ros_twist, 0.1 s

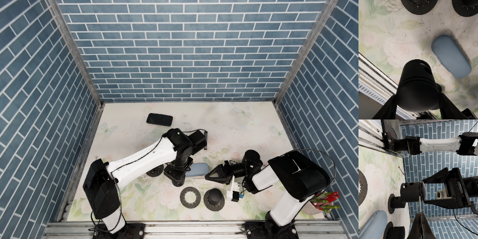R 177 -58 146, -21 98 -1, 4 2 100, 2. L 183 65 168, 3 2 -100, 80 -59 1, 56. Camera -130 62 889, 64 0 -77, -1 -100 0

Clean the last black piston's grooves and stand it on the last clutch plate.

right_twist: {linear: {x: 0.018, y: -0.002, z: 0.009}, angular: {x: -0.01, y: -0.01, z: -0.78}}
right_gripper: {position: 0.000}
left_twist: {linear: {x: 0.122, y: 0.002, z: -0.004}, angular: {x: -0.03, y: 0.01, z: -0.85}}
left_gripper: {position: 0.015}
